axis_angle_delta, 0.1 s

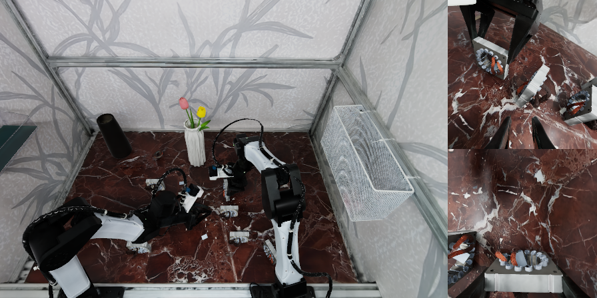R 380 -133 60, -13 41 -90, 99 15 -8, 67. L 270 -52 72, 36 -83 -43, -80 -51 32, 23. Camera -102 -110 867, 64 -1 -76, 0 -100 1

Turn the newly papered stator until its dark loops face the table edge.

right position: 1.4 0.3 1.9; rotation: 0.06 -0.28 -0.96 15.7; gripper: 5.7
left position: -4.0 1.1 -2.5; rotation: 0.90 -0.27 -0.33 14.9; gripper: 2.5
